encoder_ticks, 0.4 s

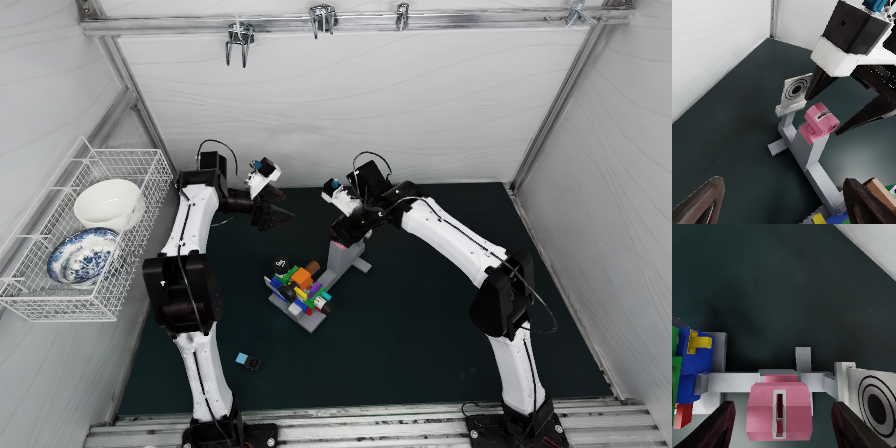R joints 37 124 123 -53 -7 -10, 432 45 191, 39 44 -81, 76 -65 1, 70. L joints 3 120 116 -65 62 58, 463 189 243, 22 -87 -44, -94 -31 14, 89. Camera -129 82 875, 64 -2 -77, -4 -100 -1
2464,3458,3445,1451,1967,1935,70,2086,3411,3363,1309,2757,2710,89

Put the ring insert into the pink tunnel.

2456,3432,3438,1396,1963,1931,72,2096,3347,3283,1307,2662,2504,82
